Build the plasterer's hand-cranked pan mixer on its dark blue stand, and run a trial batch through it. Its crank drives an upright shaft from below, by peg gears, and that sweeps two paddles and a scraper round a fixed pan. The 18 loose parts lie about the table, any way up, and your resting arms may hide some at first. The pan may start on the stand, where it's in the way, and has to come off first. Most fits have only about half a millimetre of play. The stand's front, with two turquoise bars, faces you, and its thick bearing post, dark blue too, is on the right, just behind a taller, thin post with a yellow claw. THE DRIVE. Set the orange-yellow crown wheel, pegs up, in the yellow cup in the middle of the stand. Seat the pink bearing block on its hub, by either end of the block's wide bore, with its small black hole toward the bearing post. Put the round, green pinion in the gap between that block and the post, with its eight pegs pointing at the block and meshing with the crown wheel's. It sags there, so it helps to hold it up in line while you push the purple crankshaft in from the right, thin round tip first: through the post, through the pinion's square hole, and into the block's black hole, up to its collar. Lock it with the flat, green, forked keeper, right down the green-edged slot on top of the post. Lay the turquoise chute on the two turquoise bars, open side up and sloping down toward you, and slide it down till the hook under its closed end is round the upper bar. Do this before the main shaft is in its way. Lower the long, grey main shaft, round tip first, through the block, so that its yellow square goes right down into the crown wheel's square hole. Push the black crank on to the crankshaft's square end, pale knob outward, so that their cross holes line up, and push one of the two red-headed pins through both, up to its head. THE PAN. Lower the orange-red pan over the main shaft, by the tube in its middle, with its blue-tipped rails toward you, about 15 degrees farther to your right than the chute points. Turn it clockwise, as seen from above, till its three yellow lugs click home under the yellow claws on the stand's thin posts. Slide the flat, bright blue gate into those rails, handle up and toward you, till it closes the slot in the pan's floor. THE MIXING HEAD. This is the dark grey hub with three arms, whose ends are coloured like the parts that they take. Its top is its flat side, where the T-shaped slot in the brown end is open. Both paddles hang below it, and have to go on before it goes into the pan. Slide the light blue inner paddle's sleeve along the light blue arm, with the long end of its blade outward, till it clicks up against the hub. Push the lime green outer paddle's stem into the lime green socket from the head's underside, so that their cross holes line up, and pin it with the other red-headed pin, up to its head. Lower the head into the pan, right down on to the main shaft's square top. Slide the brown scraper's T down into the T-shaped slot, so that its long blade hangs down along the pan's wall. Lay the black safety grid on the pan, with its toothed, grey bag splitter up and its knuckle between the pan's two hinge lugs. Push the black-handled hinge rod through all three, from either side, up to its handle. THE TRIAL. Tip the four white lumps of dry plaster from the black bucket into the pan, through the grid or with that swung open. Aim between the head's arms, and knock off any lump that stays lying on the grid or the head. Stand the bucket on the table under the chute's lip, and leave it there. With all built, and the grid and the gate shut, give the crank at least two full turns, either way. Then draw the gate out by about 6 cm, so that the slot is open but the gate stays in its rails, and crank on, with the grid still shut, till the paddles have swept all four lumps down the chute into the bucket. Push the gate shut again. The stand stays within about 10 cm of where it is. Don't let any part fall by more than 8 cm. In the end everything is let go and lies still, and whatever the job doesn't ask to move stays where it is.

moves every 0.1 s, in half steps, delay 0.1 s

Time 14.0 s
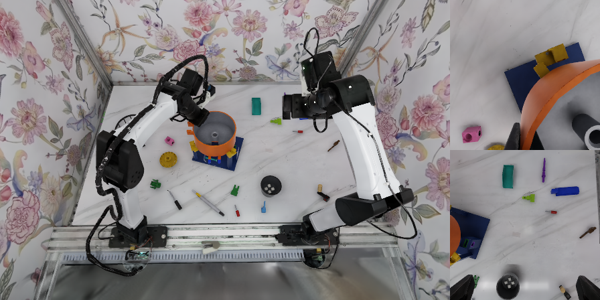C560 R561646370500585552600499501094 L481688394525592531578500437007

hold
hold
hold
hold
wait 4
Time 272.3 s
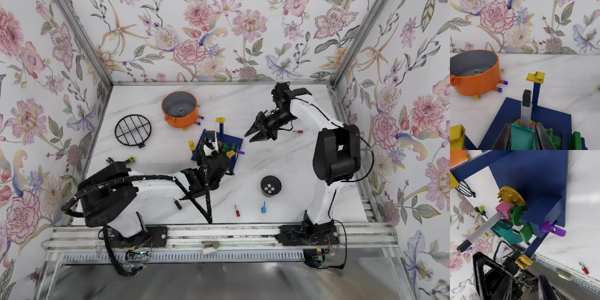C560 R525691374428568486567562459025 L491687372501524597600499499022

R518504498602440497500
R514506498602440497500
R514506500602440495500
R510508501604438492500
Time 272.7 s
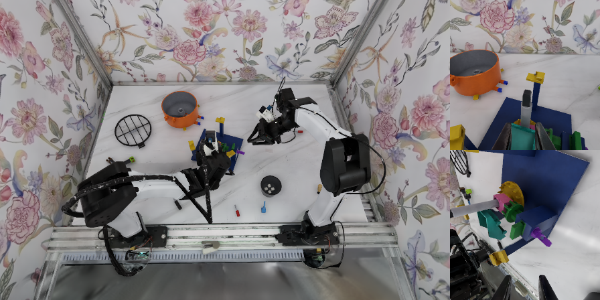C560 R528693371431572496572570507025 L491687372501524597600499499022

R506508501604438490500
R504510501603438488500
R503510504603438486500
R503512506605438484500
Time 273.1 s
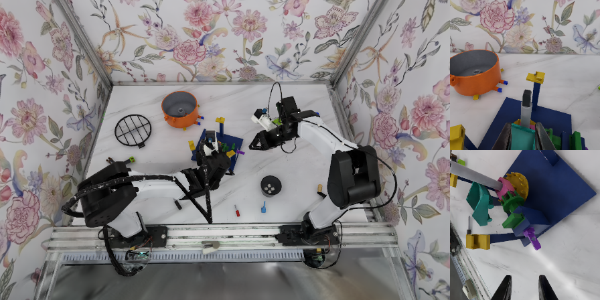C560 R529697368433574506564554554025 L491687372501524597600499499022

R499512508601442483500
R497510510597446483500
R494508517587454485500
R495508521579462486500
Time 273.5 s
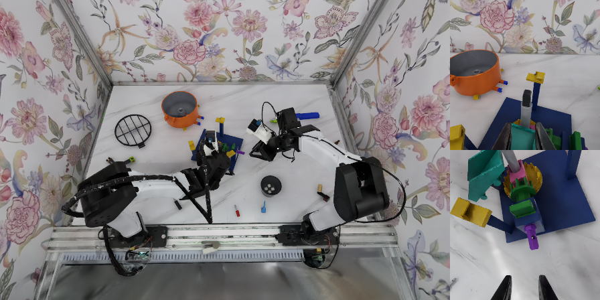C560 R530703365435574516547522586025 L491687372501524597600499499022

R489508526563472490500
R485506526552480493500
R487496526538488497500
R493492521528494498500
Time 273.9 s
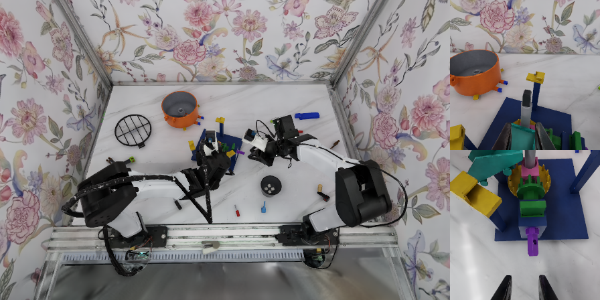C560 R528706366436573524533499594025 L491687372501524597600499499022

R498492518520498499500
R500494512514500500500
R501496508512500500500
R501496508512500500500
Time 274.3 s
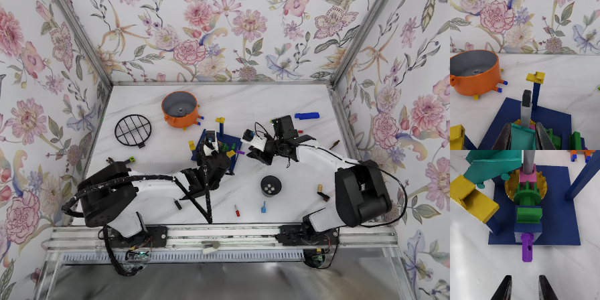C560 R528706367436572527532493595025 L491687372501524597600499499022

R501496506510500501500
R499490506508500501500
R499488504506500501500
R498492502
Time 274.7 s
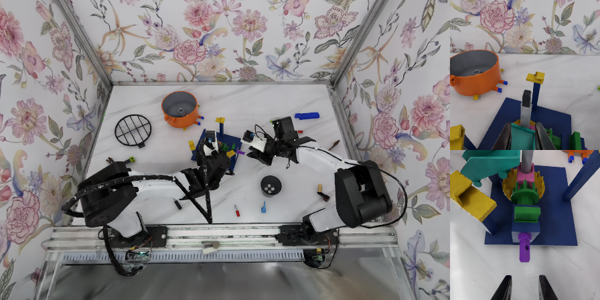C560 R528706368436571530532489594025 L491687372501524597600499499022

hold
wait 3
R492510499496498501500
R484520500494498501500
R478528503494498501500
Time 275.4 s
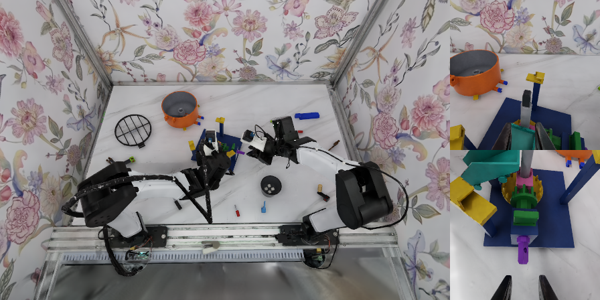C560 R527705368435570530531488594025 L491687372501524597600499499022

R477534507492500501500
R477534511494502501500
R478532513494502501500
R478528515
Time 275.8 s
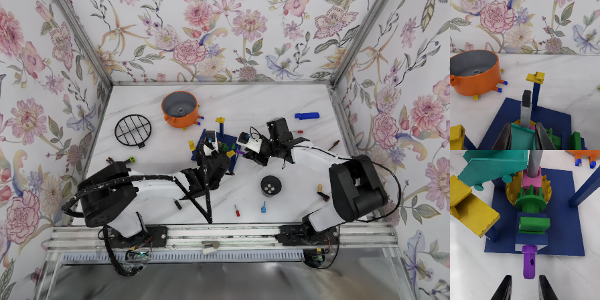C560 R523709368435571527529490595025 L491687372501524597600499499022

R480526515
R486516514
R491508511
R495504511
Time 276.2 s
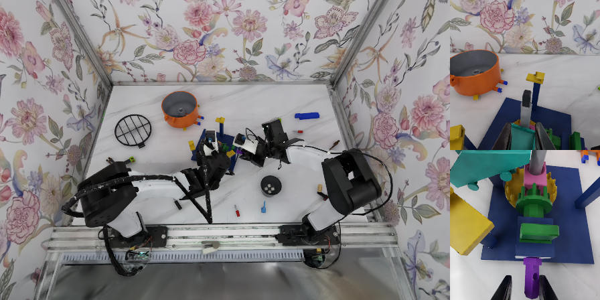C560 R521713369435571527528490595025 L491687372501524597600499499022

R497504508
R499506506
R499506506
R499504506
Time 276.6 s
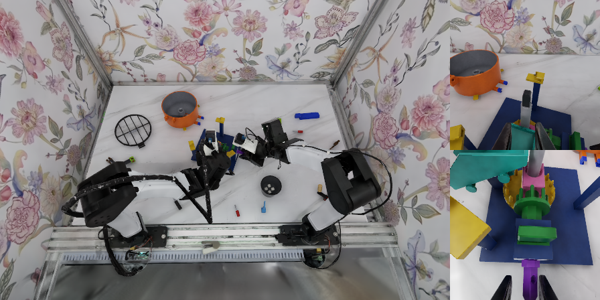C560 R521713370435571527529490595025 L491687372501524597600499499022

R499500506
R499496506
R499494506
R499496504
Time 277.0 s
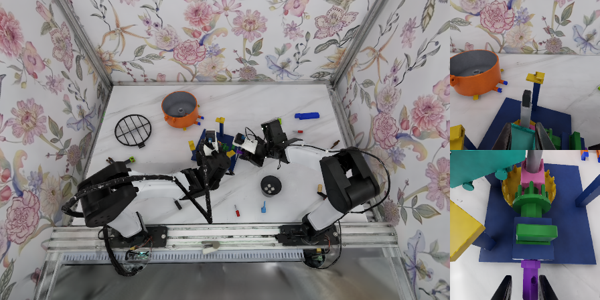C560 R521714370435571526530492595025 L491687372501524597600499499022

hold
hold
hold
R500500500500500500475
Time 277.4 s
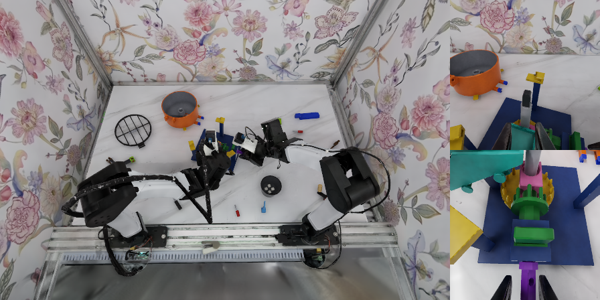C560 R520713370435571527530492595025 L491687372501524597600499499022

R500500500500500500475
R499500496500500502489
R499500496500500500489
R499500496500500500489
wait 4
R500500498488500504490
R500500498477500507490
R499500496465498511490
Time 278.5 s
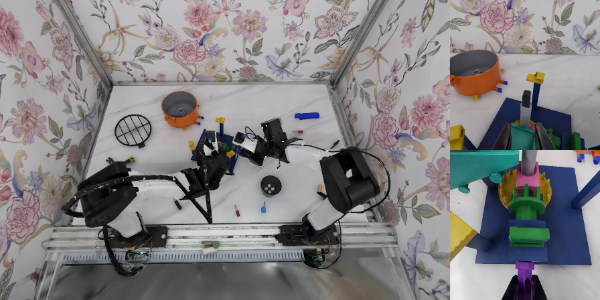C560 R520713371435571527531492595012 L491687372501524597600499499022

R497502492456498516490
R497502492454498516490
R497500492454498516490
R497500492454498516490
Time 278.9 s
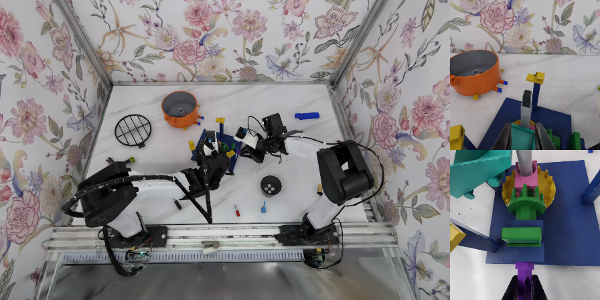C560 R520713370431571515531509595012 L491687372501524597600499499022

R497500492454498516490
R497500492453500514490
R497500492453500514490
R497500492453500514490
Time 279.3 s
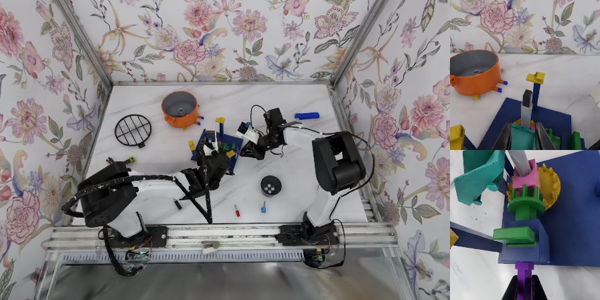C560 R520713370426567499528533590012 L491687372501524597600499499022

R499500492451500514490
R499500492453500514490
R499500494453500514490
R499500492457500514490
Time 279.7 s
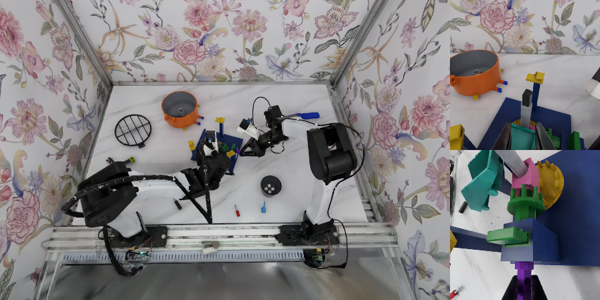C560 R520713369422560485526554580012 L491687372501524597600499499022

R501500492459500513490
R501500494471500510490
R501500494479500507490
R501500494486500504490
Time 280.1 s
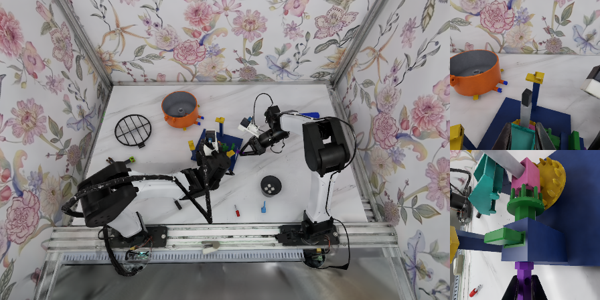C560 R520712369419553476523567570012 L491687372501524597600499499022

R501500496490500503490
R501500496490500503490
R501500496490500503490
R501500496492500503490
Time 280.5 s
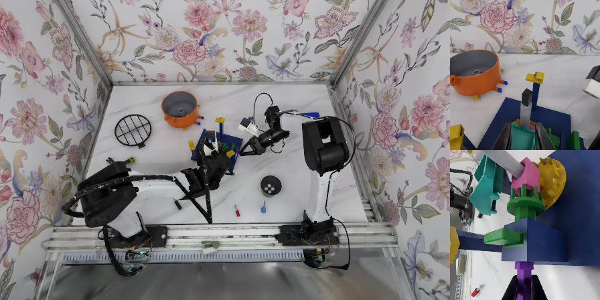C560 R520712369418552475523568569012 L491687372501524597600499499022

R501500496
hold
hold
R499500496
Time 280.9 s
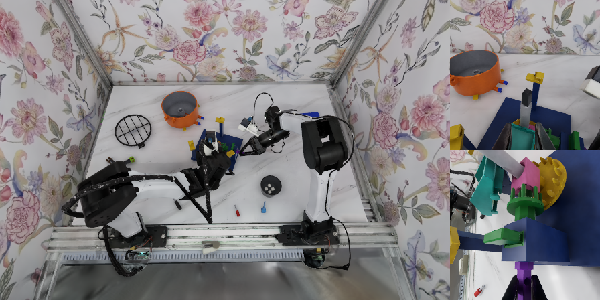C560 R520712369418551474522570568012 L491687372501524597600499499022

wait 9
R502500498498500500514
R502500498498500500508
R502500498498500500506
hold
R499498504
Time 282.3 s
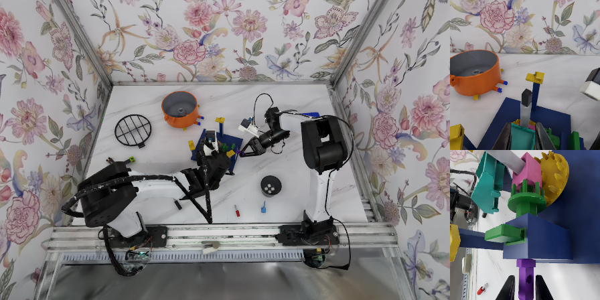C560 R520712368418551473522572566019 L491687372501524597600499499022

R499498504
R499500504
R511492509
R520486512
R526482511
R523486509
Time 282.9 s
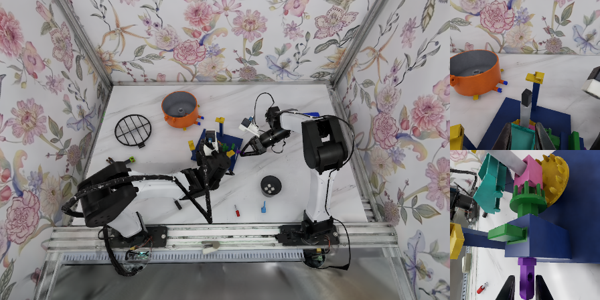C560 R521711369418550473522571567019 L491687372501524597600499499022

R521490503
R518492500
R518492502
R521492503
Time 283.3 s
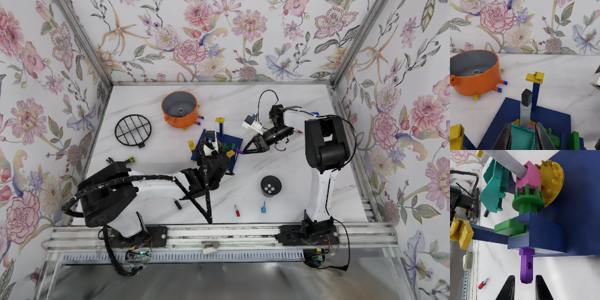C560 R523709370417550474521570568019 L491687372501524597600499499022

R521492503
R518494502
R514496498
R510500497
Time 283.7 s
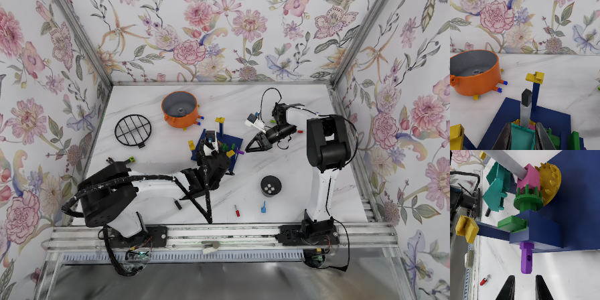C560 R526708371417550474521570568019 L491687372501524597600499499022

R508502497
R506502499
R506502499
R506502501
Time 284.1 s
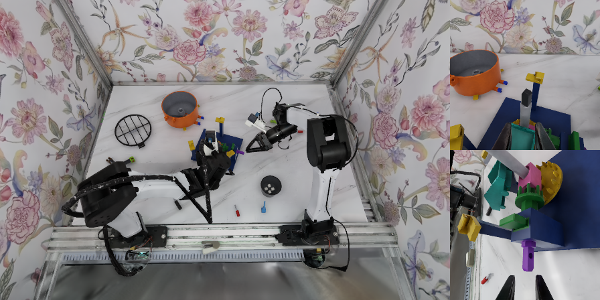C560 R526708371417549474521571568019 L491687372501524597600499499022

R506502501
R504504499
R502504500
R502504498
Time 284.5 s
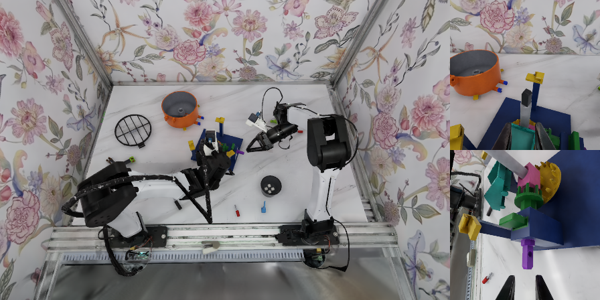C560 R526707371417549474521571567019 L491687372501524597600499499022

R502504498
hold
hold
hold
hold
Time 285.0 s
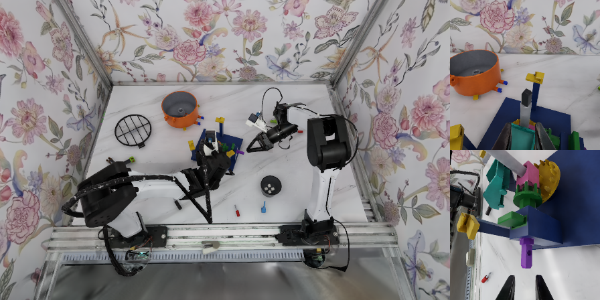C560 R527708371418550474522571567019 L491687372501524597600499499022

hold
R519492504495506495510
R539486507491512491510
R574476508477528481506
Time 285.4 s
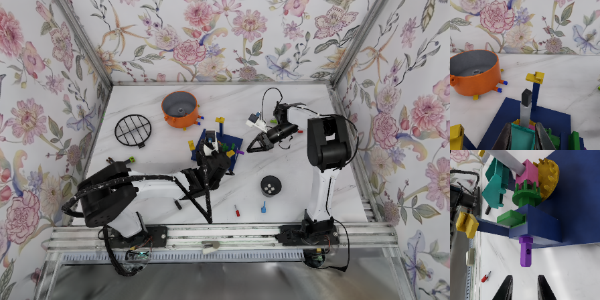C560 R528708371418551474523571566026 L491687372501524597600499499022

R598464507466544472500
R609456498457556465500
R611452485451564462500
R607462468443570463500
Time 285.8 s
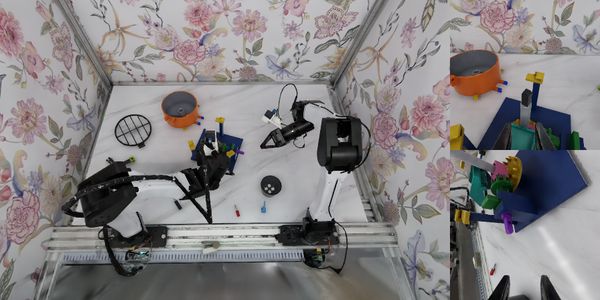C560 R543705373420558484545575548029 L491687372501524597600499499022

R603476458437574464500
R597484453435578466500
R592486451437580468500
R588490448440584470500
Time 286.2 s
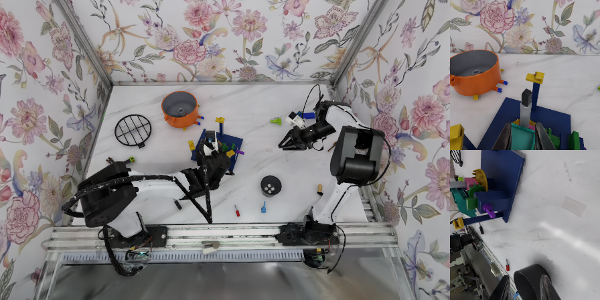C560 R560700369427568495568573505029 L491687372501524597600499499022

R584492447442584471500
R579496443444588473500
R575500444446588475500
R571504440448590477500
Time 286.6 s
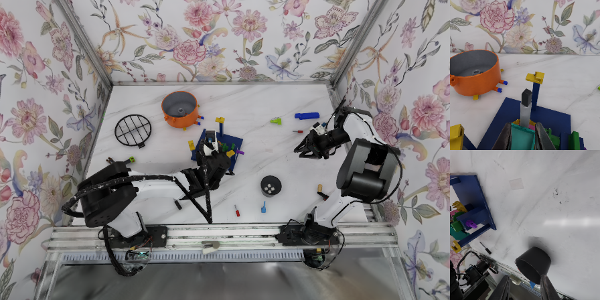C560 R573699362437578504569558457029 L491687372501524597600499499022

R569506440451592478500
R564508437453594480500
R563510439457596479500
R558514438459596481500
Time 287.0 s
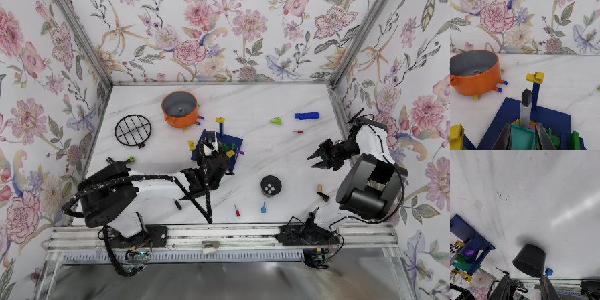C560 R583699352449585510545536419029 L491687372501524597600499499022

R557518440461598481500
R555522442465598482500
R555524444467600482500
R553528443469600482500
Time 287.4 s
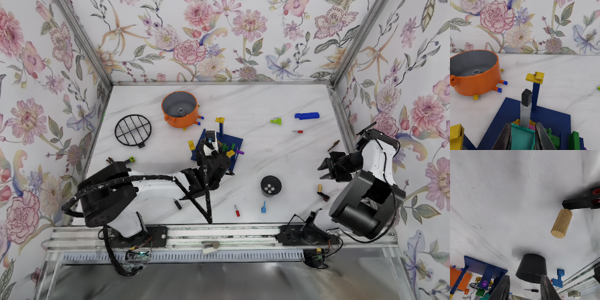C560 R590702342461591513504516401029 L491687372501524597600499499022

R551530443471602482500
R545534446475598481500
R544534450477596481500
R539536459482584482500
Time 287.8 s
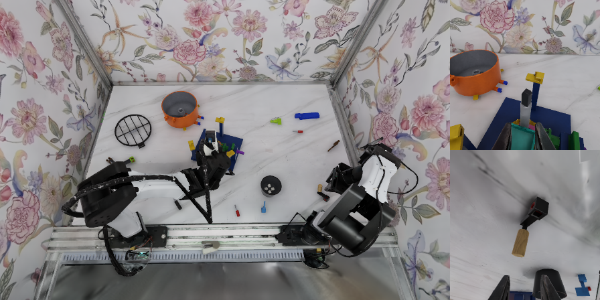C560 R596706333474595514458502409029 L491687372501524597600499499022

R536536465486576484500
R529536478490558485500
R526534486494544487500
R524524497498528488500
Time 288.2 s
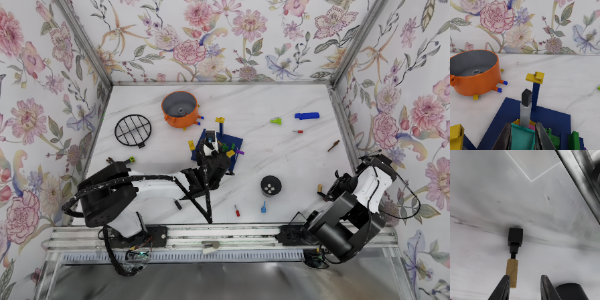C560 R598712327483598513431497428029 L491687372501524597600499499022

R520514501500518488500
R519504504500512488500
R516502502501508490500
R514502500501506492500
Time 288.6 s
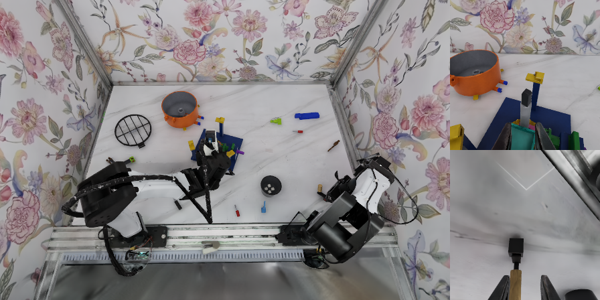C560 R600714327485598513425498433029 L491687372501524597600499499022

R512502502501506492500
R510502501501504494500
R506502501
R504502499
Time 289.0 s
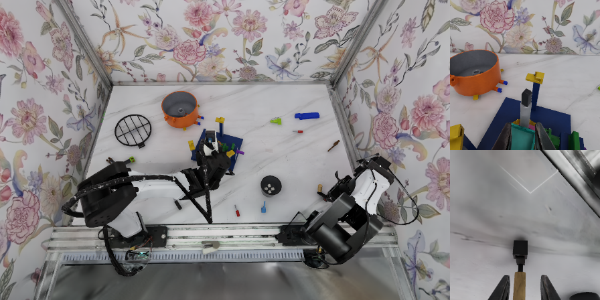C560 R601714327488598514424500435029 L491687372501524597600499499022

hold
hold
hold
R499510506500502502513
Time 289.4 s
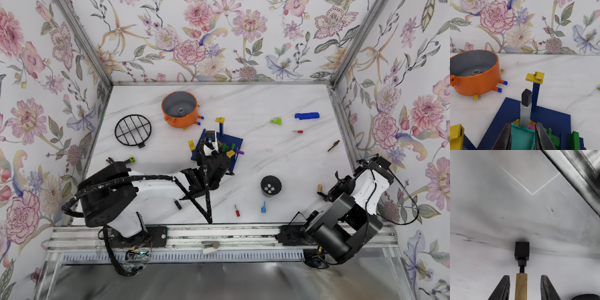C560 R601714327489598514424501435029 L491687372501524597600499499022

R498520512500502502513
R496532515501502504507
R496536517
R498536518
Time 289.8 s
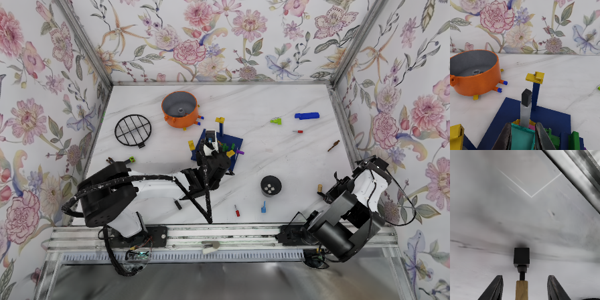C560 R601718327488598513423499437041 L491687372501524597600499499022

R498536518
R498532518
R498528516
R500516514
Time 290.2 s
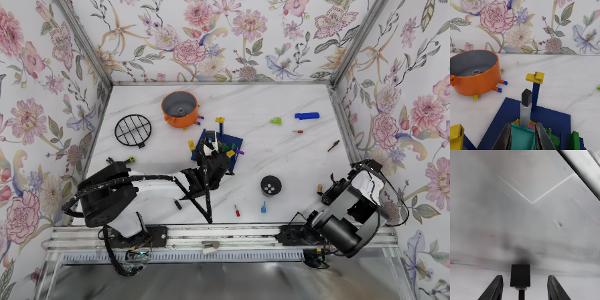C560 R600724328488598513422498437041 L491687372501524597600499499022

R500508512
R497504510
R495502507
R493502505
